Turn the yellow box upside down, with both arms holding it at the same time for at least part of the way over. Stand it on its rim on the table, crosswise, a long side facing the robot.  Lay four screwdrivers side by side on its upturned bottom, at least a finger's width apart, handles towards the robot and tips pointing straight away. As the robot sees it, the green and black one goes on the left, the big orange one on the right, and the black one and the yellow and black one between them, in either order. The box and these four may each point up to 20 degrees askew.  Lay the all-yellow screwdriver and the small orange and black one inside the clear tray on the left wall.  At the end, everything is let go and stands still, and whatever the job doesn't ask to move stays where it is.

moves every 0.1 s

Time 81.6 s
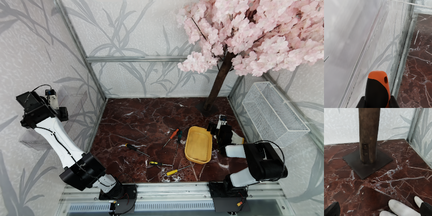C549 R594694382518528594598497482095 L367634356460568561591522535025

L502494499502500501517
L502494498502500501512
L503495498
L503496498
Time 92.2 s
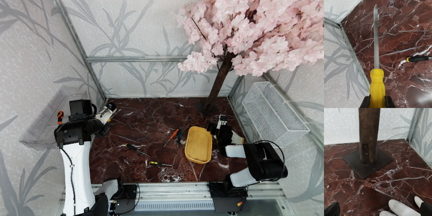C549 R594694382518528594598497482095 L428637344496578563580540455017

L435457512499490510490
L433459509499490510490
L427464509499490510490
L422466510500489511490
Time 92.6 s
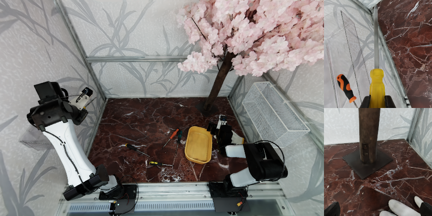C549 R594694382518528594598497482095 L398619350473574561580553473017

L422474508502489511490
L425481507504490511490
L449502499501493506490
L468514496499496503490
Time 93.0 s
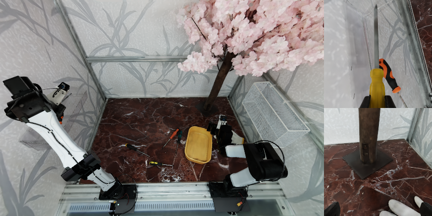C549 R594694382518528594598497482095 L374617351458571556579559483017

L491520496498499500490
L503514494500501499490
L506499495503501502490
L506489496505501503490
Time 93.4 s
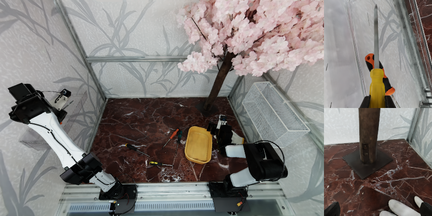C549 R594694382518528594598497482095 L372625349461575553581556481017

L504487499505501503490
L504491500504501502490
L503493499
L504494499
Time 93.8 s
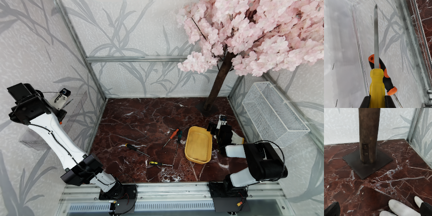C549 R594694382518528594598497482095 L373624350460574554580557481017

L504494499
L503495499
L501498500
hold
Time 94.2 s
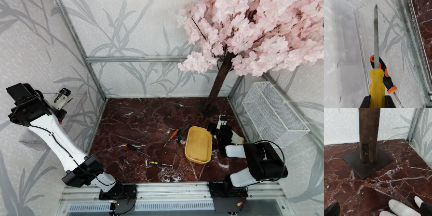C549 R594694382518528594598497482095 L374622349459572556579559482017

hold
hold
hold
R493518491488497497460 L496503503501499501490
R486536482476493495460 L493504506503499503490
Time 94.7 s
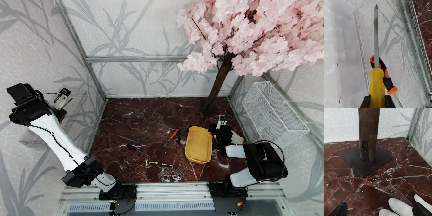C549 R593696381518532593598496483066 L373623350459572556579559482017

R468536471468486491467 L495512504502499502490
R453528464466479488488 L497516501
R441512453465472485493 L500515498501499501490
R439507443463468482500 L501513498501499501490
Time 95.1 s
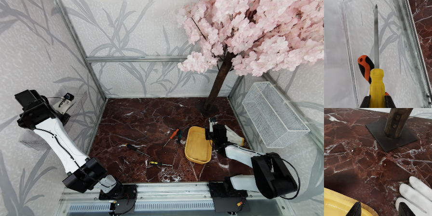C549 R578698372502554584598484508044 L373631349460573555580558481017

R446506427459466477500 L499507499
R455509415456465473500 L499505499501499501490
R470508402452464468500
R483504395450464464500 L499498500
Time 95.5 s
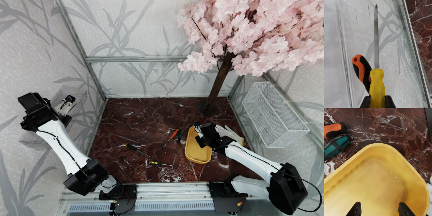C549 R558694353489580559582474551044 L373633349460573555579558482017

R491494398452464461500 L499497500500499500515
R494487403454464460500 L500498499500499500515
R495489418462468462500 L504502496498499498512
R496490432469471466500 L507507493496500496500
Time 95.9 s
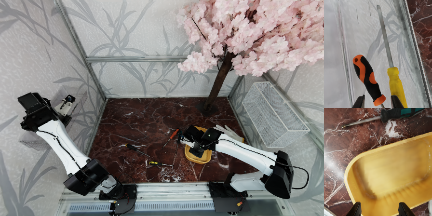C549 R547688332499596528551476583044 L373633349460573556579558482030

R506501450477480473500 L513503487493500493500
R513509464483486478500 L519499481490500490500
R520511476488493484500 L515464483497500497500
R521510483491496488500 L510438487504500504500
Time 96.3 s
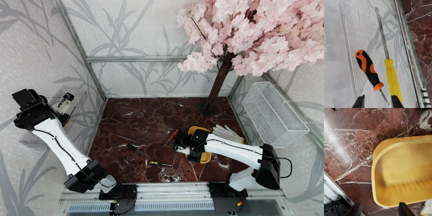C549 R545689322513598514531482593044 L376624346460573555580558482030

R518507487493498491500 L515437483507500508500
R517506488494498491500 L524451476507500508500
R514503489495498492500 L526480476502500502500
R514503490495499493500 L521491480500500501500
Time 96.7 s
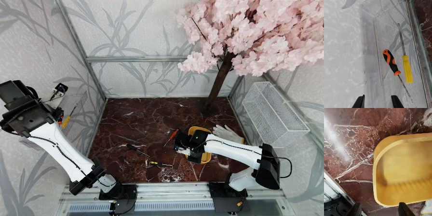C549 R546690321515598513530483594044 L382605341452561563572568490030

R514503490495499493500 L513497489
R514503490495499493500 L506502494
R513502491495499493500 L502505498497500498500
R509502493496499495500 L501506499497500498500
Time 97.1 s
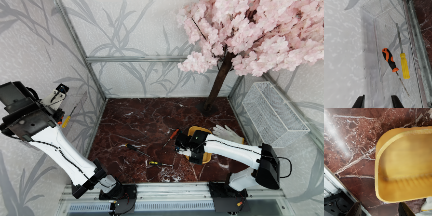C549 R548691320519598511529484594044 L384604339451560563572569490030

R505501495497499497500 L501505499497500498500
R502501497 L500506500497500498500
R501500499 L499505500
L499505501
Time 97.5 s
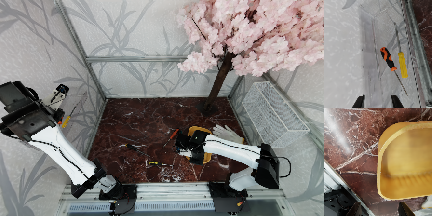C549 R550691319521597509528486595044 L384605338452562562573568489030

L499503501
hold
hold
hold
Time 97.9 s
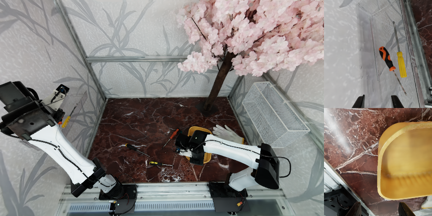C549 R550691319521597509528486595044 L384605338452563562573567489030

hold
hold
R491512508503500504500
R483523516506500508500
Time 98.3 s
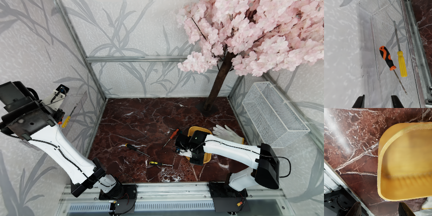C549 R549692319520598509528486595044 L384605338452563561573567489030

R490538516505501506500
R498546515503501504500
R506543511502502501500
R508536508501502500500
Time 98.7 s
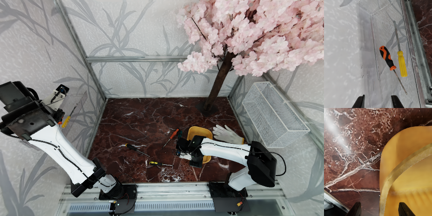C549 R552706320522597507528487595044 L384605338452563561573567489030

R504523507 L499498501502500500500
R502515507502501502500 L498495503504499500500
R499507507503501502500 L501490511510498498540
R497503507503501502500 L505486520516498495540
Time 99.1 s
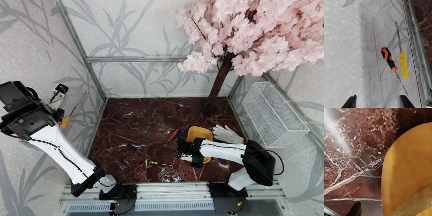C549 R554711320522597507529487595044 L383604339451561562574567492059

R497501506503501501460 L522485535522501489540
R499501506502501501460 L539483546528504485526
R499501505502501501478 L562484552531509479516
R499501505 L574484551532511474500
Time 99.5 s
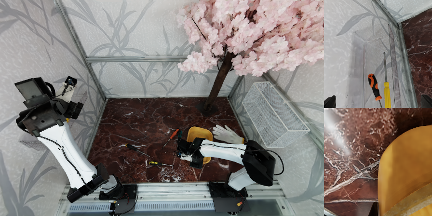C549 R553711320521597507529486595004 L397605353465555576583556497094

R502500503501501499500 L582484544531513469500
R504500501500500498500 L586486539529514465500
R508494499499500496498 L588490528525515462500
R511488497499500495498 L591491520521516460500
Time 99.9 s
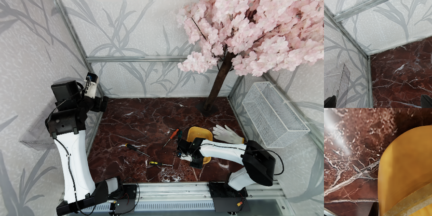C549 R554711320522597507529486595004 L426607365496544590595529490094

R512473499501500496498 L592492508517517458500
R511458500504500497498 L592492499514519457500
R502438505512498504498 L590495487509520455500
R492426510519496510498 L588497479506521455500
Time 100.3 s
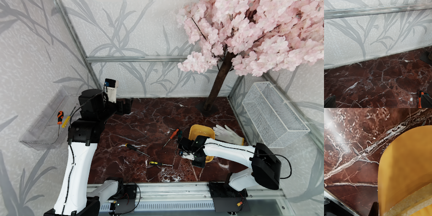C549 R555701320520597511528483595004 L456612364531532590595492470094

R484420510525494514498 L585498469501522455500
R479419509528492517498 L581500462497524455500
R471419511531492521498 L574502453493524458500
R465417514533491526498 L569505446491525460500
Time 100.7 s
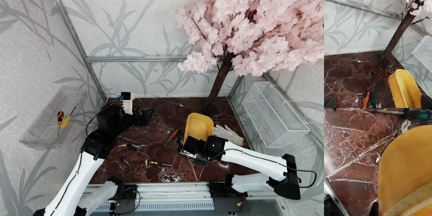C549 R547679321499593536522465591003 L484620351562520575574455450094

R452412516536491534498 L560508447490524466500
R441406517537489541498 L552509452490522472500
R442421513535489542498 L543507468492516480500
R448435510531490540498 L538507480494512486500
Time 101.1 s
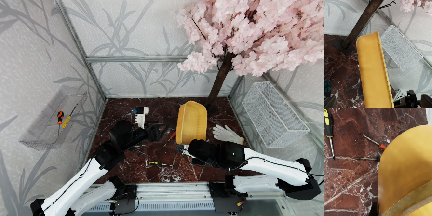C549 R535662322469577555522449583003 L500627337580513558551436443094

R463462508525493531498 L526502493496507491500
R473482507519495523498 L516500501498503494500
R480487507514498517498 L507496502500500496500
R484484506510499515498 L503494499501500496500
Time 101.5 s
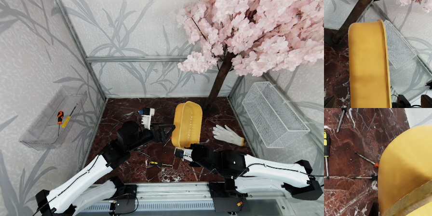C549 R528664322452561563524440576003 L507629336584512552545431444094

R486474505508500515498 L501494498502500497500
R489471505507501514498 L500494499502500497500
R491472504506501513498 L500495500502500497500
R493474504506501512498 L500495499502500497500
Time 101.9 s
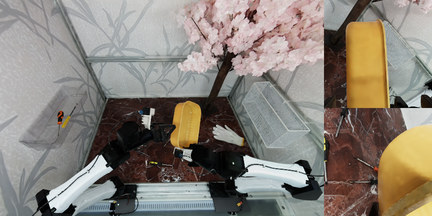C549 R526663323450559564525439575003 L508628336585510552544431443094

R494475503505501511498 L500497499
R494476503505501511498
R494478503504501510498
R494483502503501507498
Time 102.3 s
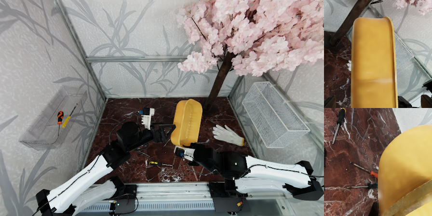C549 R526660324447553566530439573003 L508628336585509552543430442094

R496489502502501504498
R497494501
R498495500
R499497500
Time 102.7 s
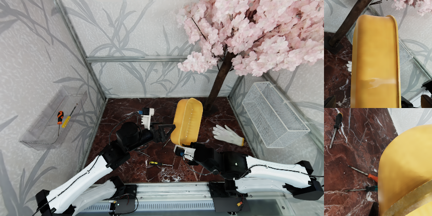C549 R525658324446551567532438572003 L508627336585508552542430442094

R499497500
hold
hold
R500502500
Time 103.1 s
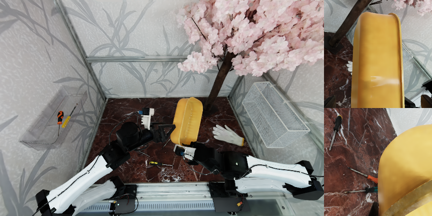C549 R525657324445550567532438572003 L508627336585508552542430442094

R501503500
R501503500
R501503499
R501502499
R501502499
R501502500
R501502500 L505496504501500499500
R501502500 L511492507502500498500
R500502499 L521493513502501498500
L528493516502502498500
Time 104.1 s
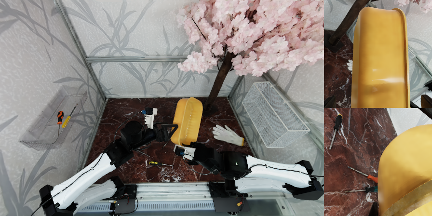C549 R525657324446550567532438572003 L512630338585511551543430443094

L527489516503502498500
L523486513504502497500
L516484508504501497500
L512488506503501498500
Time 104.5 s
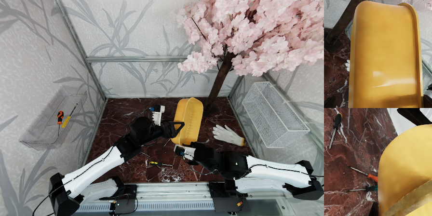C549 R525657324446551567532438572004 L519632342586512550543430443094

L507486503503500497500
L503484503504500497500
L502484502504500497500
L502485502504500497500
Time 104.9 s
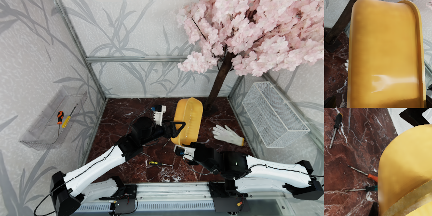C549 R525657324446551567531438572004 L520632342586512549543430443094

L502485502504500497468
L502485502503500497468
L501488503503500498482
L500491503502499498486
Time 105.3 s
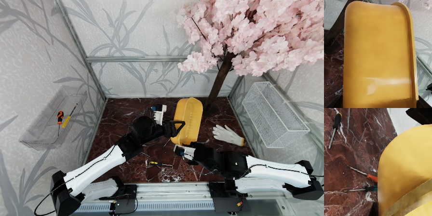C549 R525657324447550568532438571004 L520630342587511549542431441077

L500492502501499498486
L500492501501499498486
R497496499500499503498 L498495502501499500490
R494492501501499505498 L497499503502498501490
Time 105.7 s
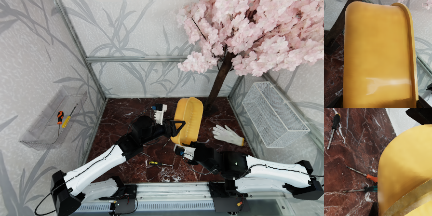C549 R525657324447550568533438571004 L520630342587511549542432440077

R489483503505499511498 L497504503504498506490
R483474506509499518498 L497509503506497511490
R479465507514498529498 L498512502511497519490
R476456508519498538498 L498515503514496526490
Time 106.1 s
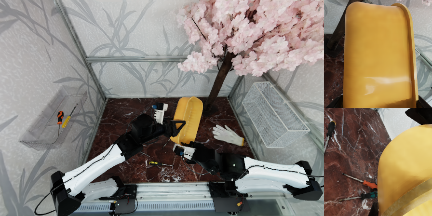C549 R523657326443540572538435566004 L520628342586513550547440436077

R479462508521498541498 L502512500517496529490
R482467508522498542498 L505508498518497530490
R485479507519497534498 L507506497517498526490
R487491507516498526498 L507501496515499521490
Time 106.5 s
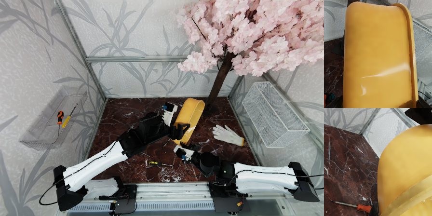C549 R518658330436511576555437555004 L524628340581526553559466427077

R488497505511498517498 L504499496511500514490
R491504502507497509498 L503497496508500509490
R495503500504497504532 L502495497505500504490
R497503499503497501532 L501495498503500501490
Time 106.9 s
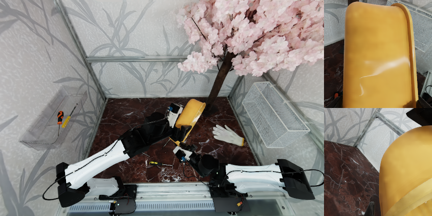C549 R515658330435498576561440551023 L525628339578530555562477425077

R498504499501498500522 L500496498
R500507500 L500499498
R501510501 L500500497
R502511501499500497500 L500500497
